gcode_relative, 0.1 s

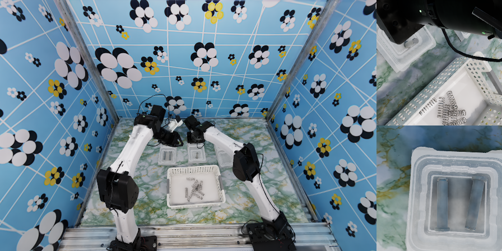R 499 -19 85, 44 4 -90, 1 -100 -4, 25. L 369 78 241, 6 -62 -78, -57 -66 48, 29. Camera -74 84 878, 66 -7 -75, -10 -99 1

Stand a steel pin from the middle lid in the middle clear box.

T1 G91 G1 X-0.2 Y-0.1 Z-0.3 A0.0 B0.2 C0.0 S24.8
T2 G91 G1 X-0.3 Y0.1 Z0.3 A0.0 B0.0 C0.0 S29.3
